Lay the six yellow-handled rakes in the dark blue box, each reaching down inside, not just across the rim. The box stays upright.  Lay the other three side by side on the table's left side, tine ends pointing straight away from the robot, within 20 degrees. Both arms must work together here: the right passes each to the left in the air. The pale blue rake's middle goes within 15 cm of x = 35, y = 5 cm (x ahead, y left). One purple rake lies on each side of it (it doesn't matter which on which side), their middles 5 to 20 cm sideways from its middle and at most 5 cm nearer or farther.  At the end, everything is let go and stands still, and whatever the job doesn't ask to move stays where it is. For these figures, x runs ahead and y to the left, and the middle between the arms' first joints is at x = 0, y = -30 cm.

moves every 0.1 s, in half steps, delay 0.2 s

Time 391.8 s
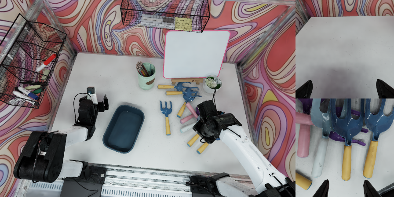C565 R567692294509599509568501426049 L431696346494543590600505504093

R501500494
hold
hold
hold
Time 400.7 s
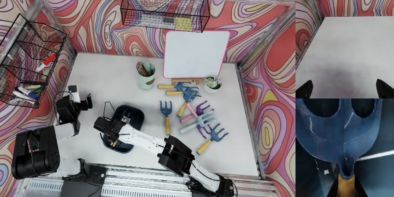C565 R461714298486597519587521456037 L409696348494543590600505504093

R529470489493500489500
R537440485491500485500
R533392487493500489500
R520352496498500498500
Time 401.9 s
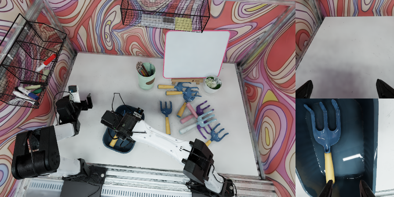C565 R484692294494599516585513450038 L409696348494543590600505504093

R660482487500516500505
R661486485500514500505
R661492481498510498500
R665494479498508496500
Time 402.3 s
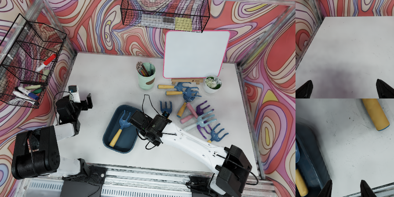C565 R512692290499599513579509440043 L409696348494543590600505504093

R665496479495506494500
R665498477495504494500
R666500475493502493500
R668504469493500491500
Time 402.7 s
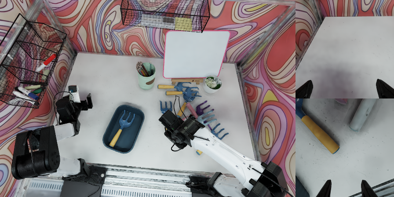C565 R540693289503599512573506432043 L409696348494543590600505504093

R662504467491500491505
R656506468491500493505
R620502473493504495500
R588502474494506497500
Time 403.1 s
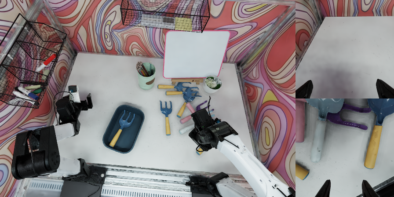C565 R568694286507599509565502424047 L409696348494543590600505504093

R540498480
R517498484496494500500
R503496488498492500500
R501496488498494500500
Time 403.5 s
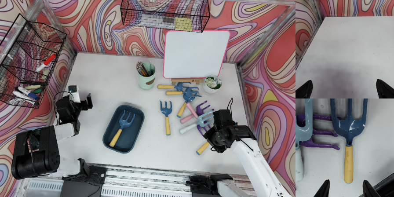C565 R579694284509599507561500420047 L409696348494543590600505504093

R501496488
R501496488
R501496490
R499498492
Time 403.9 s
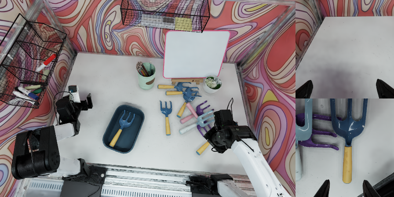C565 R579694284509599507563500422047 L409696348494543590600505504093

R500500496
hold
hold
hold
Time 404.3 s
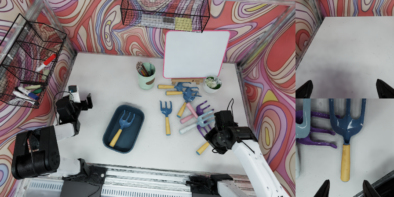C565 R579694283509599507563499423047 L409696348494543590600505504093

hold
R499524514506502501500
R501546528512504501500
R502572526512504501500
R505584530512506501500
R506576526508504499500
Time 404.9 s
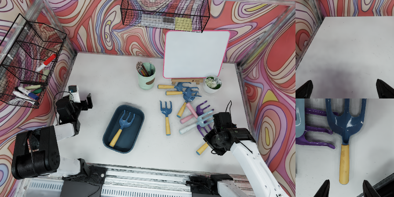C565 R579700282509599506563499422047 L409696348494543590600505504093

R506562524508504499500
R504542526508502499500
R504532522508502499500
R503524516504502500500
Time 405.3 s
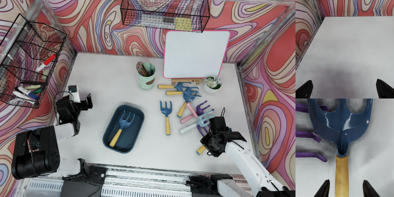C565 R580711281509599505562498421047 L409696348494543590600505504093

R505520510
R503512508
R503508508
R501504510
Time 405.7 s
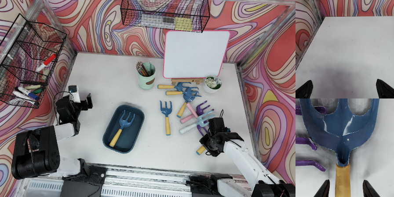C565 R580714282509599505561499421047 L409696348494543590600505504093

R501504508
R501504508
R501504508
R501504506
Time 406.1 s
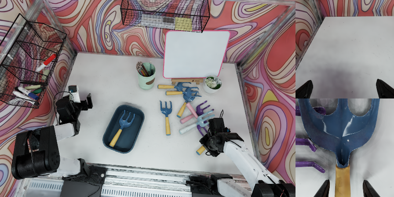C565 R580714282509599506561499421047 L409696348494543590600505504093

R500502504
hold
hold
hold
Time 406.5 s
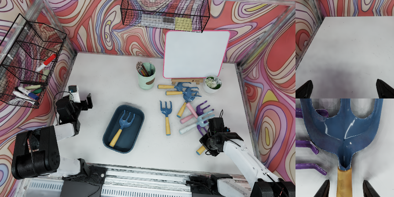C565 R580715283509599507561500421047 L409696348494543590600505504093

hold
R502500498498500500460
R502500498498500500460
R502500500498500500473
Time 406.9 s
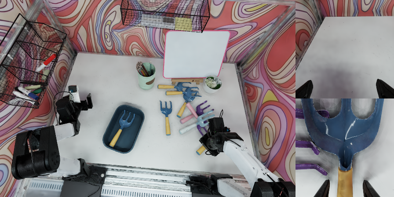C565 R580715283509599507561500421028 L409696348494543590600505504093

R500500500498500500481
R500500500498500500481
R500500500500500500481
R500476482492500499490
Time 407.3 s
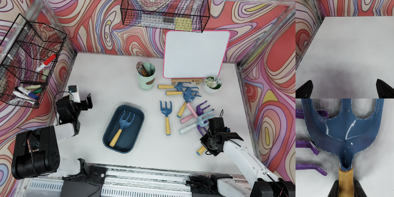C565 R580715283509599506561500421021 L409696348494543590600505504093

R501452462482500500490
R501404466484502499490
R500364478492504499490
R478356500504506498490
R454368506506506497490
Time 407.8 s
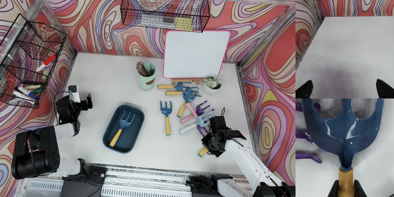C565 R580705281509600501561496421021 L409696348494543590600505504093

R408416506506494497490
R377452511508486495490
R350482512505480493490
R343494516507480493490
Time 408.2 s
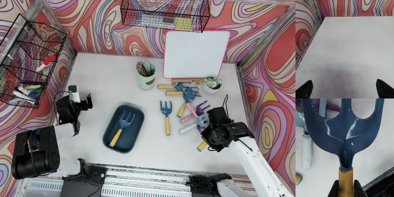C565 R566689285507599508568501427021 L409696348494543590600505504093

R339494523512478495490
R336492529514476497490
R332492531514474497490
R330492532514472497490
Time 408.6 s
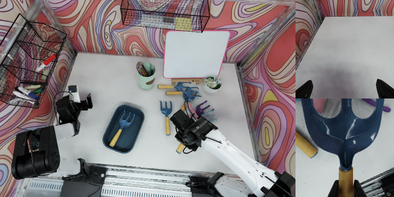C565 R539690285509599507582497443021 L409696348494543590600505504093

R334494525514470497490
R337494523512470497490
R341492519512468495490
R347494516509468491490
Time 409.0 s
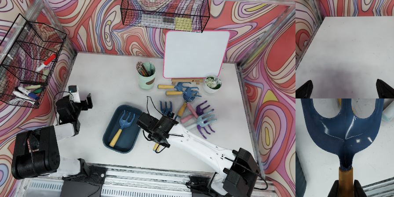C565 R510692289508599512591498459021 L409696348494543590600505504093

R359494513509468489490
R370496510507468489490
R397494511507476493490
R417492512510482497490
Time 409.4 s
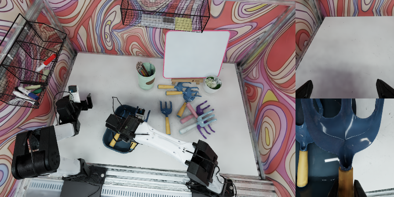C565 R481693292504599516597500475021 L409696348494543590600505504093

R462490505508490495490
R492488501505494493490
R512490497505496489490
R512490497505496491490
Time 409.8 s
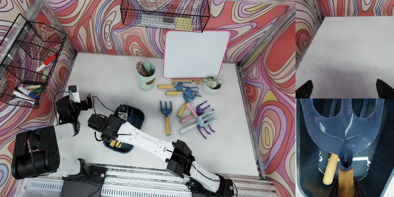C565 R469694294501598518598502481021 L409696348494543590600505504093

R506492499506498495490
R504494500506498495490
R502494500506498495490
R502494500
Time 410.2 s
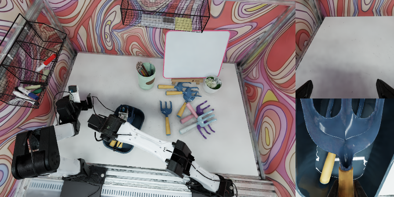C565 R470693294503598518598500482021 L409696348494543590600505504093

R498496500
hold
hold
hold
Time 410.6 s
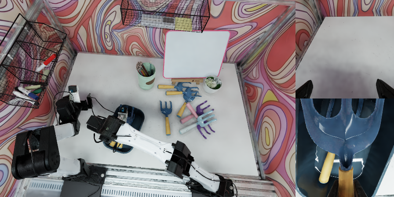C565 R471692293505598520598499483021 L409696348494543590600505504093

hold
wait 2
R487526507503500508490
R473550513505500514490
R479580510505500512490
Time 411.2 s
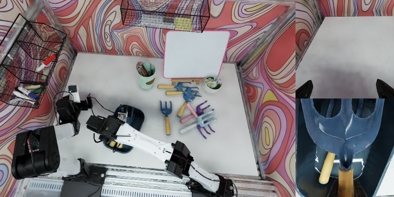C565 R470693294505598521598499483021 L409696348494543590600505504093

R483576510505500514490
R485550507505500514490
R487524507505500514490
R483500508505500514490
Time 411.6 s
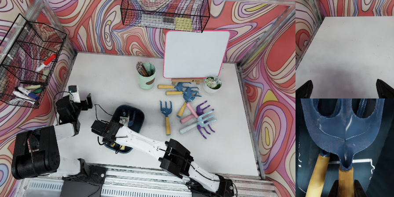C565 R472711293509598519598494483021 L409696348494543590600505504093

R488496505503500512490
R494496503503500508519
R496496502503500508519
R502494500500500504516
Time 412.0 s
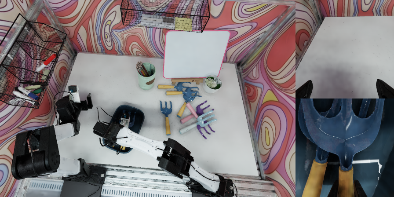C565 R472712293507598520598496483022 L409696348494543590600505504093

R510488497498500500500
R517454492498500496500
R525426490495500492500
R520382494498500498500
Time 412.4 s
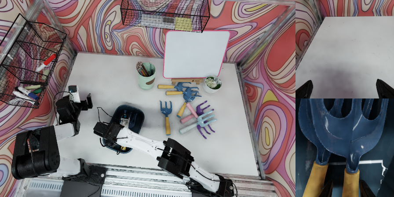C565 R472713293507598520598496483038 L409696348494543590600505504093

R512354501498498504500
R521368512501494508500
R530388521501490512500
R565432526499484508500
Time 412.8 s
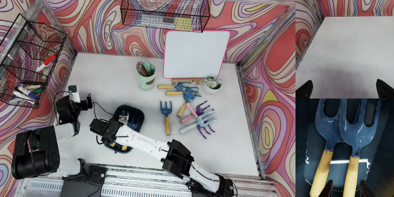C565 R470697294505598521599499485038 L409696348494543590600505504093

R584456539497480510500
R617478546495476511505
R626488555495472514505
R636494556495470514505
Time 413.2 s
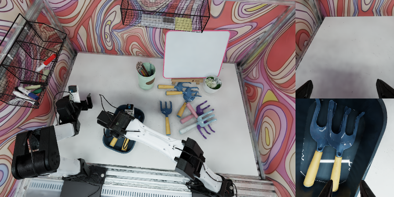C565 R486692299507598519599495491040 L409696348494543590600505504093

R638498556495468514500
R631500552495470514500
R629504546495472514500
R597500533495482514500
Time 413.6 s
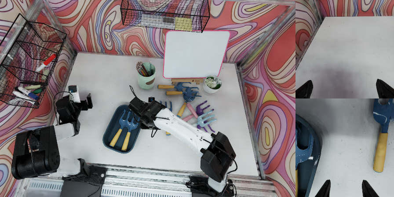C565 R513694308507599513600493500045 L409696348494543590600505504093

R572498521497490512500
R529490509501492512500
R502488498501492512500
R489486495503494514500
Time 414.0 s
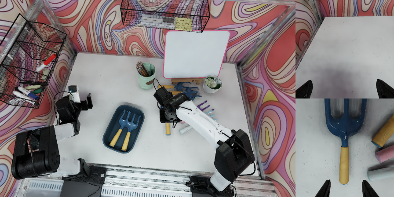C565 R530696313506599509600493503045 L409696348494543590600505504093

R489484495503496514500
R489484495503498514500
R491484495503498512500
R493486495503500510500
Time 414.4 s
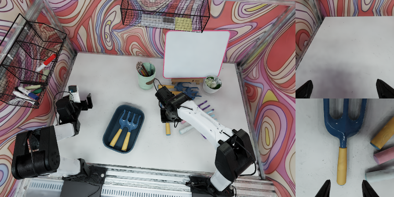C565 R530696313505599509600495505045 L409696348494543590600505504093

R494492499503500508500
hold
R498504500
hold
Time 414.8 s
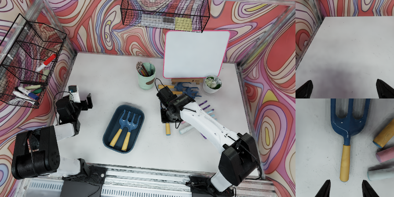C565 R529694313500599511600499506045 L409696348494543590600505504093

hold
hold
hold
R499526510504504502500
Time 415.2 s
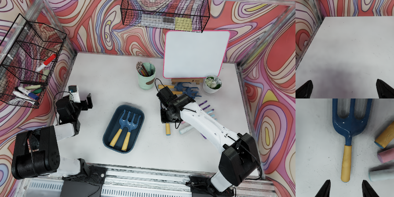C565 R528694313499599511600500506045 L409696348494543590600505504093

R494550521508508503500
R496578520506510501500
R498592520504512502500
R502590518502510498500
R505582512498508496500
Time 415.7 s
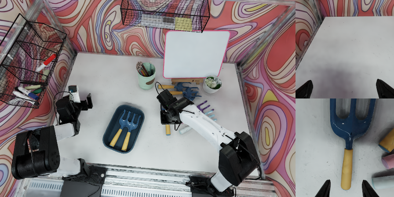C565 R528702313498599513600501504045 L409696348494543590600505504093

R503560512500506496500
R503546510
R505536506498504496500
R506534501495504494500
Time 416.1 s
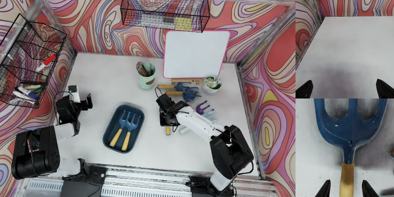C565 R529712314499599512600501503045 L409696348494543590600505504093

R508528501495504494500
R506522501498504496500
R506518501
R506518501498504496500
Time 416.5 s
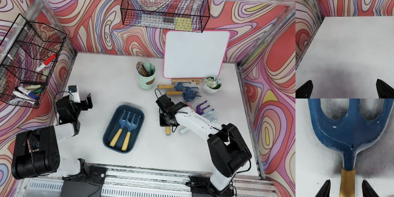C565 R529713314499599512600500503045 L409696348494543590600505504093

R508518499495504494500
R508516499495504494500
R506514499498504496500
R504508502
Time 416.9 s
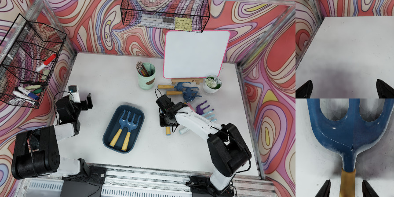C565 R529715314500599511600500502045 L409696348494543590600505504093

R502504502
R502502502
R502502502500500498460
R502502500500500498460
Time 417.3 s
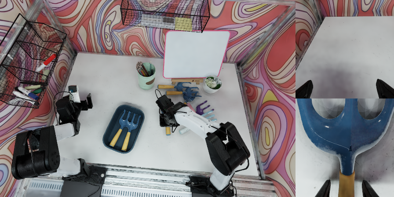C565 R529715313500599510600500501045 L409696348494543590600505504093

R502502500498500498476
R502502498498500498480
R502502498498500498480
R502502498498500498480
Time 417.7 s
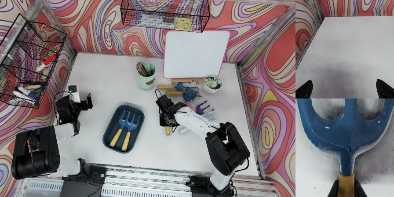C565 R529715314500599511600500501021 L409696348494543590600505504093

R509478487493500495490
R516456474489500493490
R516410474489502493490
R512370479492504497490
R481346492504512504490
R455338494513518509490
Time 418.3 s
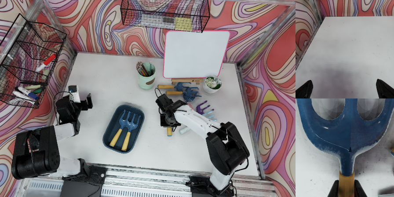C565 R531710312506600504600494500021 L409696348494543590600505504093

R414378482517532512490
R378420463519540514490
R356460443517546512490
R348486442515550511490
